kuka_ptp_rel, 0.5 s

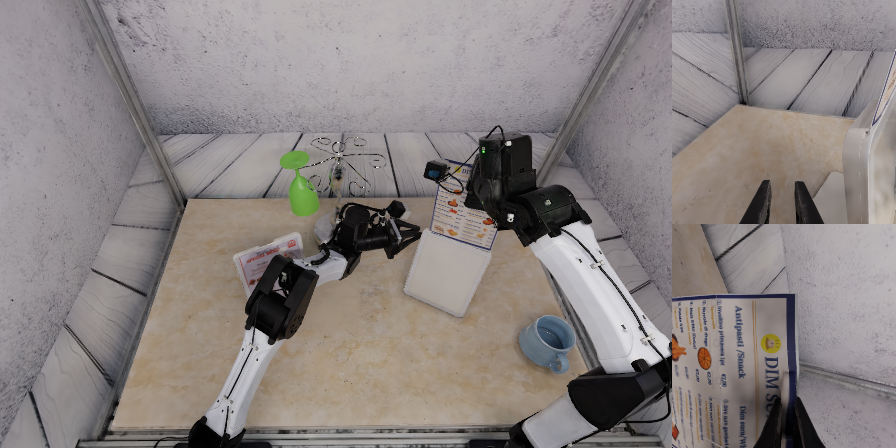R joints 23 91 109 -48 30 -70, 430 -221 416, 88 -18 -43, 41 -16 90, 8. L joints -32 144 104 37 45 0, 487 -143 159, 22 -97 -6, -97 -22 2, 16. Camera -131 73 903, 66 -1 -75, -1 -100 0

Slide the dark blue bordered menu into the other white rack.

R: PTP_REL {A1 0.02, A2 -2.04, A3 -6.30, A4 4.28, A5 0.11, A6 0.21}
R: GRIP(0.0)
L: GRIP(15.3)
